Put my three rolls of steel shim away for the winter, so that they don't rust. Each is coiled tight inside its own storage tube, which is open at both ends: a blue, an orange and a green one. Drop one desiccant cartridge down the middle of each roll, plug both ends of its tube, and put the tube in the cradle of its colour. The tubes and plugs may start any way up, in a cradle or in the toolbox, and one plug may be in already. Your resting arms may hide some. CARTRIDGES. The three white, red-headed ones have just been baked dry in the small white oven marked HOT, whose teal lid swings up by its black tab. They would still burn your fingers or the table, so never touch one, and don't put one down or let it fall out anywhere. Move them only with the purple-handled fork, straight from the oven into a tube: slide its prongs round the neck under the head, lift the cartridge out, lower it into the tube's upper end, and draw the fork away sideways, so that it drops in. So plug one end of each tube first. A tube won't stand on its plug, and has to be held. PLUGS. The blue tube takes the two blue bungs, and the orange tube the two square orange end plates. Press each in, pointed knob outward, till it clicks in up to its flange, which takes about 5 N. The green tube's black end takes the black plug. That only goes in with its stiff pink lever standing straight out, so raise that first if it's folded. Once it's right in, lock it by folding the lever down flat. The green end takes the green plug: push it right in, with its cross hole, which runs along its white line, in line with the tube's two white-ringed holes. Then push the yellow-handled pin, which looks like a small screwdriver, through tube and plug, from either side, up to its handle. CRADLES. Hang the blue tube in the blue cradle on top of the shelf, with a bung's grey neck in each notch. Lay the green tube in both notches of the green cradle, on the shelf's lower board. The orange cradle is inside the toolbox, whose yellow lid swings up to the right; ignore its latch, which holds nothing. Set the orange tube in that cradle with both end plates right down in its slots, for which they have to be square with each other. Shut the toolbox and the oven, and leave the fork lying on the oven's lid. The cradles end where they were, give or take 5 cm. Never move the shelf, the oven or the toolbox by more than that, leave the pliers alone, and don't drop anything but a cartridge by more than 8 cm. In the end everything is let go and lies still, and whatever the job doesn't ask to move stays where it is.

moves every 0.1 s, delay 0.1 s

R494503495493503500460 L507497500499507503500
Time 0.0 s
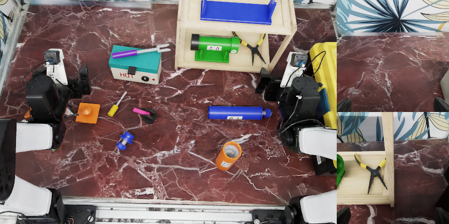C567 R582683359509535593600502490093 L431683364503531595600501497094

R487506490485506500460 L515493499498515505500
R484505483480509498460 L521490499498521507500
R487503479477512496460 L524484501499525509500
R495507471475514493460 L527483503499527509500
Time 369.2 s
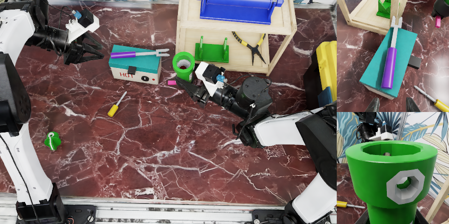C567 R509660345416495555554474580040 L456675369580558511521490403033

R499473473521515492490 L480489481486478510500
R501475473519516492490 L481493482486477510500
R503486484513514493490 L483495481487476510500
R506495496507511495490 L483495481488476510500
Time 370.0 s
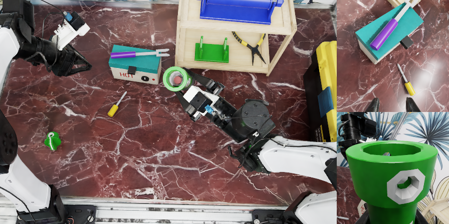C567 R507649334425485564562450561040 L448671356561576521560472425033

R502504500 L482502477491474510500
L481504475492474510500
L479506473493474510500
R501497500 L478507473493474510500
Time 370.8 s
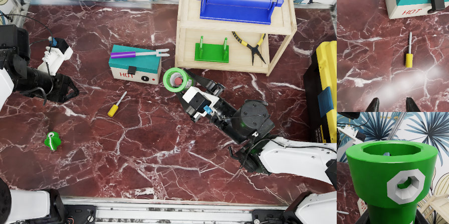C567 R507650334426488566562449560040 L439676336535590527591474466033

L472516465494474513500
L471518463494475513500
L476514472496480511500
L476514472496481511500
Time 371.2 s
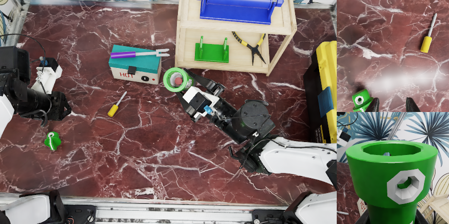C567 R507650334426488566562449560040 L433680325520594527598482488033

L477514472496482510500
L477516470496482510500
L479513473496484509500
L482511477497487509500
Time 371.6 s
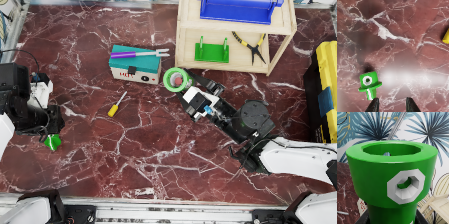C567 R507650334426488566562449560040 L428685317510596524599489504033

L484510481497489508500
L485509483498490507500
L487507485498491506500
L488506486499492506500
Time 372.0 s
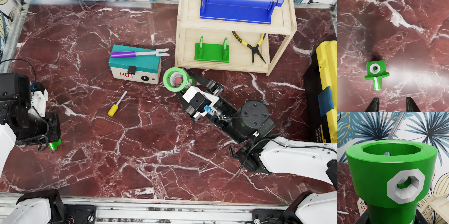C567 R507650334426488566562449560040 L425687312504597522599493512033

L489506487499493506500
L489506487499494506500
L489506487499494506500
L490505490499494505500
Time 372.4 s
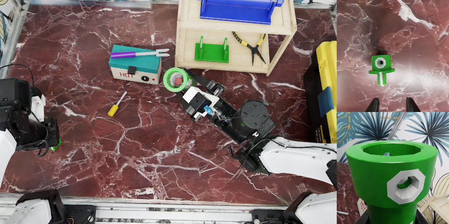C567 R507650334426488566562449560040 L424688310501598521599496516033

L491504492499495504500
L491503494499496504500
L492503495499497504500
L493503495500497504500
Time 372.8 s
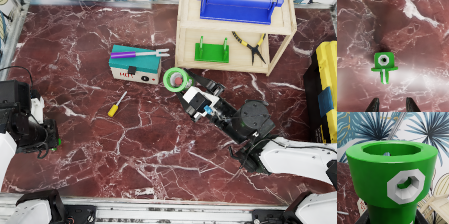C567 R507650334426488566562449560040 L424689309499598521598497518033

L493503495500497504500
L494502496500498503500
L495500499
L497500500
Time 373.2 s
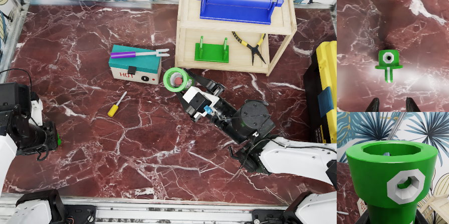C567 R507650334426488566562449560040 L422690308496598520598500520033

hold
hold
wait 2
L499510503502500500500
L498519505503499501500
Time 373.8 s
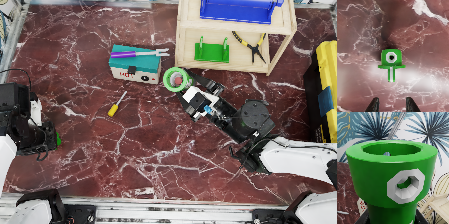C567 R507650334426488566562449560040 L422690307495598520598500521033

L498524506504499501500
L497519509505499501500
L497510511506499501500
L497507512505499501500
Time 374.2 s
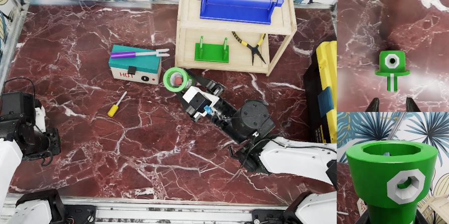C567 R507650334426487566562449560040 L421697307495598521598500521033

L498508510503500501500
L498509508
L499510506
L499507506
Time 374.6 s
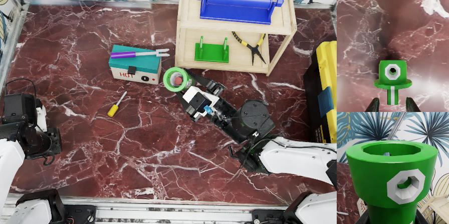C567 R507650334426487566562449560040 L421700309494597524598501522033

L499507506
L499507506
L499507505
L499504504
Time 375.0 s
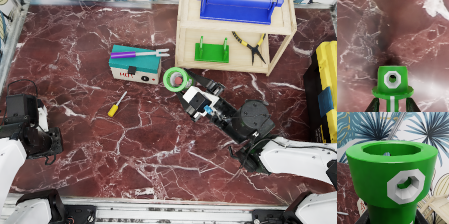C567 R507650334426487566562449560040 L421702310494597524598501522033

L499502503
L500501503
hold
hold
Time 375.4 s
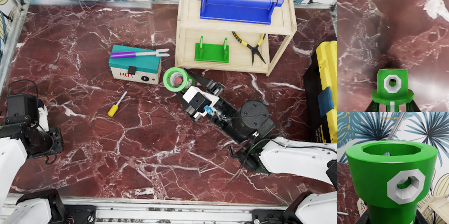C567 R507650334426487566562449560040 L420703310494597525598501522033

hold
L500500500500500499467
L500500500500500499467
L500500500500500499488
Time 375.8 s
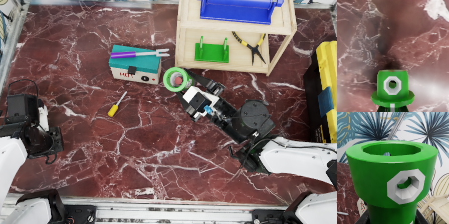C567 R507650334426487566562449560040 L420703310494597524598501522012

L501500500500500499490
L501500500500500499490
L501500500500500500490
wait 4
R502495503502501500490 L501494500
R503489507504502499490 L501489500
R502489506504502500490 L501480500
R502492504 L501472501
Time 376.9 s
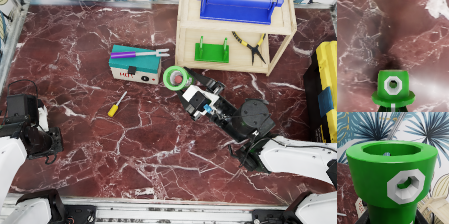C567 R507648335426486566562448559040 L420703310494597523598501522011

R502497500 L509464502501499496490
R502498500 L518462500500498492490
R502498500 L531467496497496486490
R502498500 L540473493494494482490
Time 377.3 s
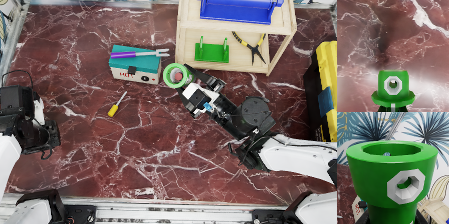C567 R507647335426486566562447558040 L423693311497597525597497523011

R502499500 L535482491494494484490
L536482491492493483490
L537480491492492482490
L535479494493493484490
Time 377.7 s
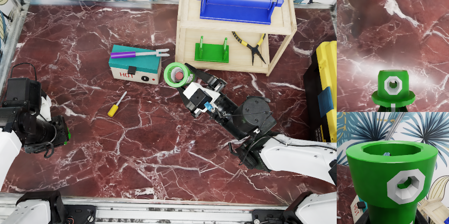C567 R508647336427485566563447557040 L433688310511598519595484527011

L537475495493492484490
L539473494492493483490
L538473495492493484490
L538471494491493483490
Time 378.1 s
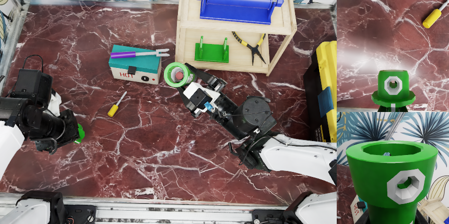C567 R508647336427485566563447557040 L444681309524596514590472533011

L538470494490493483490
L538468494490494483490
L539466495491494483490
L539465495490494483490
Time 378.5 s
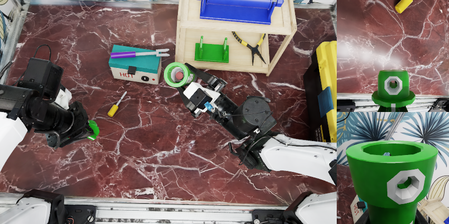C567 R508647336427485566563447557040 L455673308538592509584462539011

L538465495490494483490
L538464496489495483490
L537462496489495483490
L537461497490495484490
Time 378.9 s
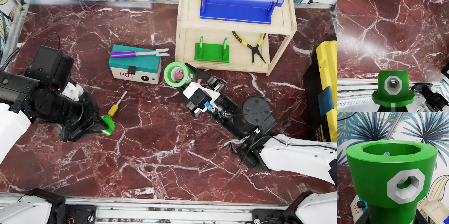C567 R508647336427485566563447557040 L466664308551586503576454546011

L536460498489496484490
L535459498489496483490
L534460499489496483490
L534458499489497483490
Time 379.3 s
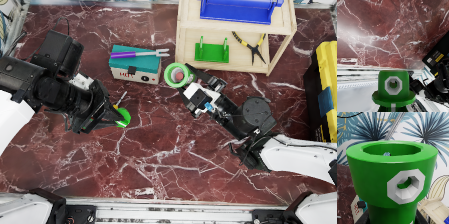C567 R508647335427485566563447557040 L477654309562578498567448553011

L534456501489497483490
L533455503489498483490
L532455503489498482490
L532453503488498482490
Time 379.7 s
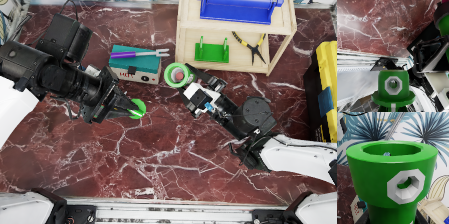C567 R508647335427485566563447557040 L486643310573568493557445561011

L530454503489499482490
L527454503489500483490
L523459503490500485490
L520463502491501487490
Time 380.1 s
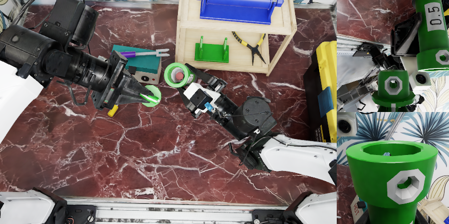C567 R508647335427485566563447557040 L494632313582557489548445568011

L517468500493501488490
L515471499494502489490
L512476498496502491490
L511480500497502492490
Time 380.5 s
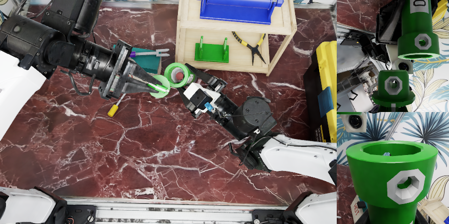C567 R508647335427485566563447557040 L498625314586549486542446573011

L511484502497502493490
L511486503497503493490
L512486504498503493490
L511486503498503493490
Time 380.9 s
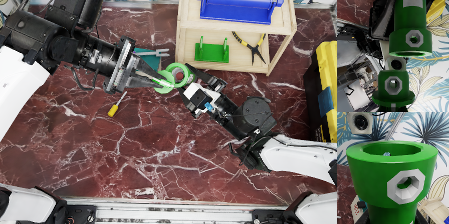C567 R508647335427485566563447557040 L500624316588546485540448576011

L510485502499503493490
L508485500500503493490
L507486498501503494490
L505487497501502495490
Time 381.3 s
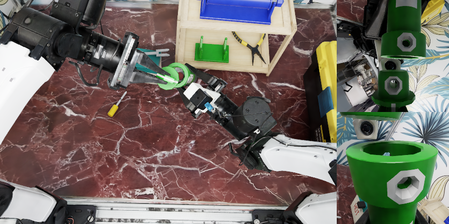C567 R508647335427485566563447557040 L501623317589543484539449577011

L504488496501502496490
L504489496501502496490
L504489495501503496490
L503490496501502497490
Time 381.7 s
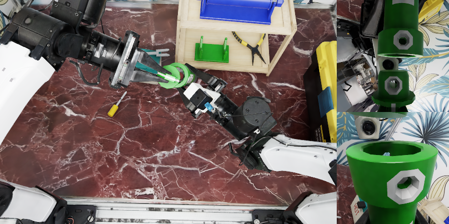C567 R508647335427485566563447557040 L502622317589542483538449577011

L502492497501502498490
L501494499
L500498499
hold
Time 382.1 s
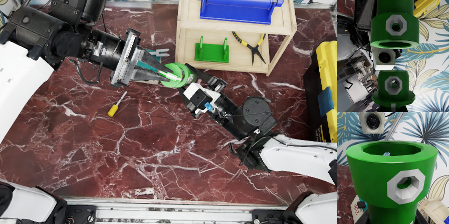C567 R508647335427485566563447557040 L503619317590539482538446575011

L500504500
L500504500
L500504500
L500503500
L500502500
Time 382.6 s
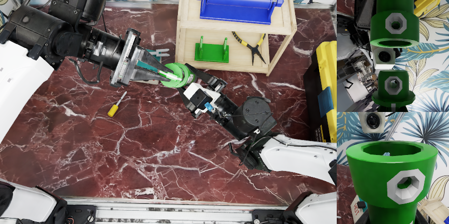C567 R508647335427485566563447557040 L503619316590539482539447575011

hold
hold
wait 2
R499500500 L500505505503500501490
R499500501 L501509508505500503490
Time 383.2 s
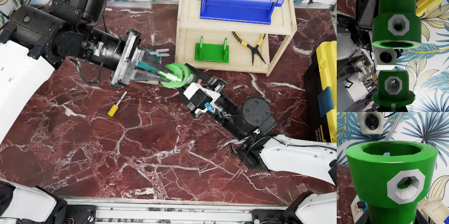C567 R508647335427485566563447557040 L503620316590540481539447576011

L501510510505500504490
L500508508504500503490
R498500501 L499503505503500502490
L499502503503499501490
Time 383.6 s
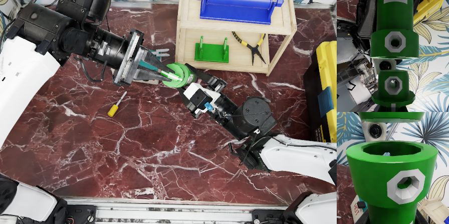C567 R508647335427485566563447557040 L503623318589542481541446574011

L500502504
L500504505
L501506506
L501507506
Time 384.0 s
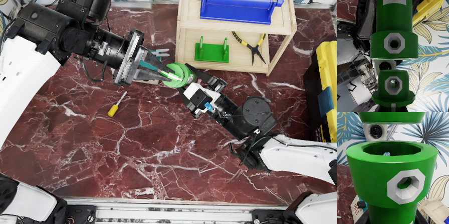C567 R508647335427485566563447557040 L503623318589542482541446573011

R500499501 L501509507
R500498501 L501509507
R500497501 L501510507
R500498501 L501510506
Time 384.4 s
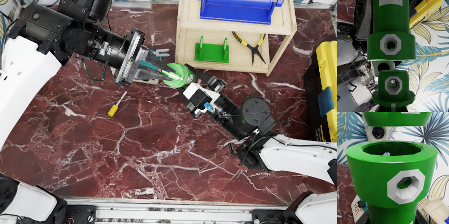C567 R508648336427485566563447557040 L504623319589542482541445573011

R500498500 L501510506
L501508506
L501507505
L500507505
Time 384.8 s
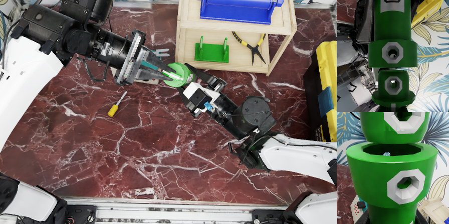C567 R508647336427485566563447557040 L504624320589542482541445573011

L500506504
L500506504
L500505504
L500503503
